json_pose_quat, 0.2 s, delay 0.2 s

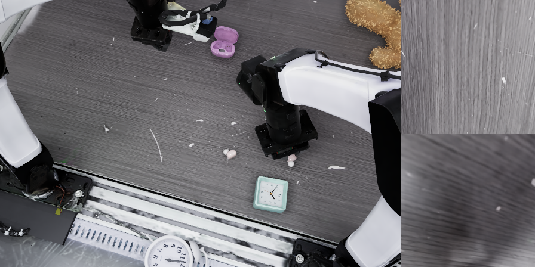R 196 -163 28, -6 -33 -94, 52 -82 25, 19. L 329 144 124, 17 -6 -98, -98 -5 -17, 34. Camera -96 -56 703, 38 11 -92, 28 -96 0
{"right": {"position": [0.196, -0.163, 0.028], "rotation": [0.153, 0.951, 0.260, -0.071], "gripper": 0.019}, "left": {"position": [0.329, 0.144, 0.124], "rotation": [0.037, -0.721, 0.686, -0.083], "gripper": 0.034}}

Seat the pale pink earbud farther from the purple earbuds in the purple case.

{"right": {"position": [0.230, -0.106, 0.114], "rotation": [-0.092, 0.931, 0.352, -0.034], "gripper": 0.016}, "left": {"position": [0.349, 0.194, 0.124], "rotation": [0.046, -0.769, 0.632, -0.083], "gripper": 0.033}}
